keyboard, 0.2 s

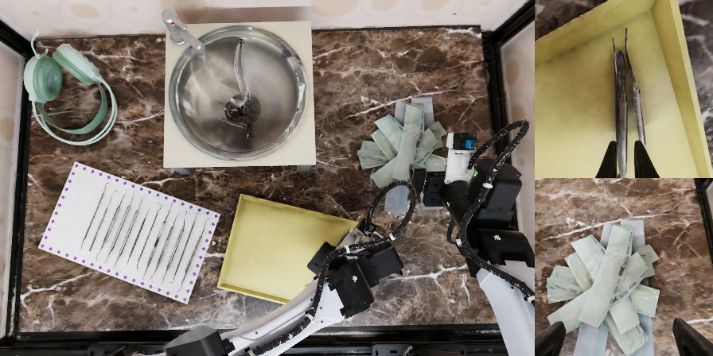R 333 771 122, -1 78 63, 100 -1 2, 94. L 128 852 -73, 4 100 7, 80 1 -60, 13. Camera 885, -2 99 13, 100 2 0

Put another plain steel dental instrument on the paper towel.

L> f4 x1
